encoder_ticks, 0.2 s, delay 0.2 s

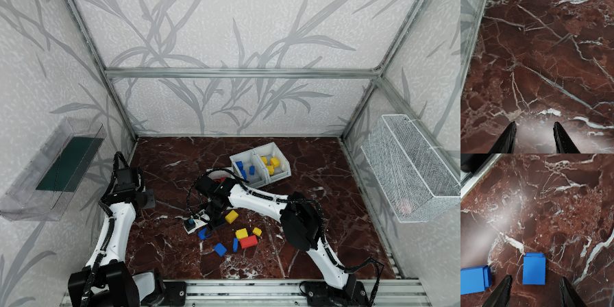R joints 56 132 109 -53 -28 -66, 209 155 66, -27 43 -86, 81 59 4, 51. L joints 14 70 50 -40 0 0, 290 377 136, 46 12 -88, 24 -97 -1, 39. Camera -106 58 904, 63 0 -78, 0 -100 0
2686,3551,3293,1450,1731,1293,51,2208,2842,2619,1591,2045,2047,39

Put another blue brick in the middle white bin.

2685,3618,3308,1458,1733,1292,50,2208,2842,2619,1590,2045,2047,39
